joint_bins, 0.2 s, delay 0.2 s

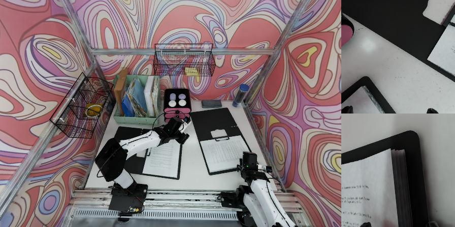R joints -3 40 12 -28 20 80, 189 -370 27, 51 -37 -78, -85 -10 -51, 44. L joints -41 89 59 -14 1 1, 317 14 136, 52 -49 -70, -68 -73 0, 62. Camera -143 38 891, 63 8 -77, 9 -100 -2

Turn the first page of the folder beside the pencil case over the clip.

129 124 126 128 128 130 119 119 134 124 137 128 128 167
